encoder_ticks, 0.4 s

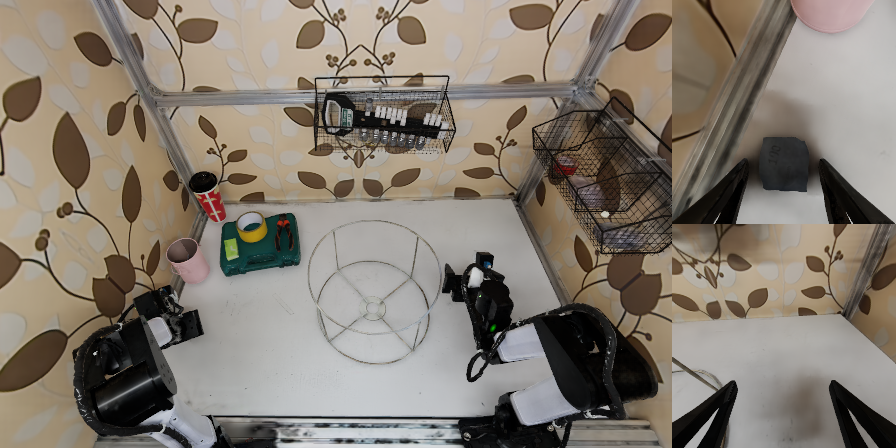R joints 3 86 13 60 11 4, 359 -314 116, 96 -13 -23, -14 -99 -4, 93. L joints 27 97 41 -6 4 10, 322 457 14, 46 15 -87, 30 -96 0, 67. Camera -107 42 879, 66 -3 -75, -9 -100 -4
2084,3030,2192,2734,2173,2096,93,2358,3156,2519,1979,2092,2157,67

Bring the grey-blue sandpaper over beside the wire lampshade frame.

2084,3030,2192,2734,2173,2096,93,2357,3159,2517,1979,2086,2152,25
